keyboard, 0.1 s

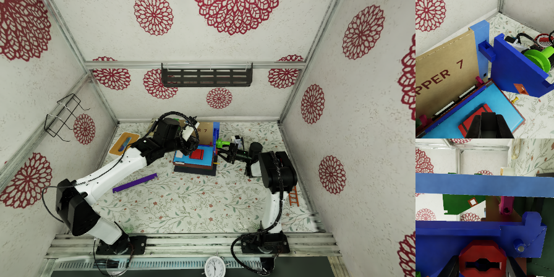R 57 726 526, -96 -1 29, 0 100 2, 42. L -58 600 488, 61 55 57, 68 0 -73, 13. Camera 879, 0 77 64, 100 0 0

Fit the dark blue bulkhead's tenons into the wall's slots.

R> f1 w1 x42 L> x13
